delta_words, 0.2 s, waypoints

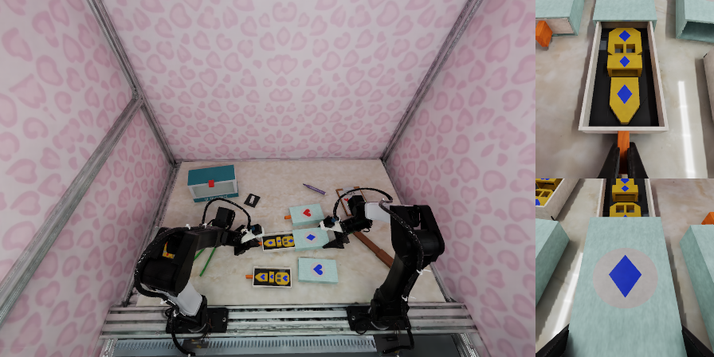R 225 867 402, -78 61 -9, -11 0 99, 80. L -48 865 371, 76 64 9, 12 0 -99, 8. Camera 893, 0 77 64, 100 0 0

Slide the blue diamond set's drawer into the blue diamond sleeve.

R left 1 down 1 near 2 ccw 1 close 42 L right 36 up 1 away 3 tipaway 0 close 8
